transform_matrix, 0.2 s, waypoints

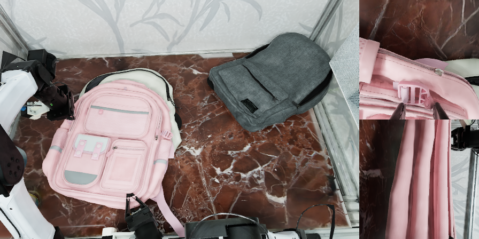R 142 115 65, 89 44 -13, 11 7 99, 42. L 418 326 96, 13 -5 -99, 97 19 12, 28. Camera -7 -26 789, 48 0 -87, -4 -100 -2
right matrix: -0.441 0.110 0.891 0.142 0.897 0.066 0.436 0.115 -0.011 0.992 -0.128 0.065; gripper: 0.042
left matrix: -0.185 0.975 0.127 0.418 0.980 0.192 -0.049 0.326 -0.072 0.115 -0.991 0.096; gripper: 0.028

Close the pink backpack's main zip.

right matrix: -0.429 0.109 0.897 0.144 0.903 0.058 0.425 0.115 -0.006 0.992 -0.123 0.066; gripper: 0.001
left matrix: -0.208 0.976 0.061 0.404 0.977 0.210 -0.036 0.330 -0.048 0.052 -0.997 0.091; gripper: 0.020
